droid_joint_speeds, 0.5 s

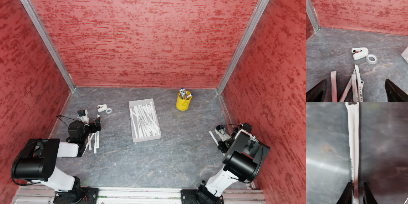R joints -38 99 52 -35 -13 -55, 261 -465 15, 24 8 -97, 31 -95 0, 15. L joints 2 90 20 51 0 -5, 386 311 96, 94 2 -34, 4 -100 8, 89. Camera -121 -55 894, 63 0 -78, 1 -100 1

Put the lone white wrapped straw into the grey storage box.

[0.00, -0.01, 0.01, -0.01, -0.01, -0.01, 0.96, 0.00, 0.00, 0.00, 0.00, 0.00, 0.00, 0.00]
